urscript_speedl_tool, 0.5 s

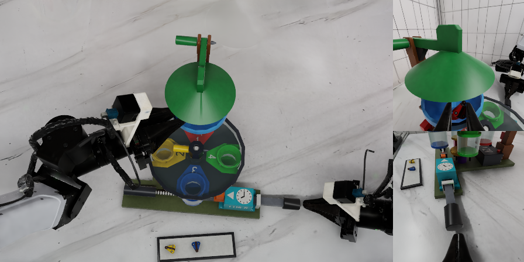R 232 827 211, -88 40 25, 27 0 96, 0. L -28 650 314, 91 -1 42, 42 1 -91, 15. Camera 853, 1 91 41, 100 -1 0

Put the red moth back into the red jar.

speedl(in_tool([0.000, 0.000, 0.000, 0.00, 0.00, 0.00]), a=5) # right
rq_move(255) # right
speedl(in_tool([0.005, -0.006, 0.004, 0.00, 0.00, 0.00]), a=5) # left
rq_move(233) # left
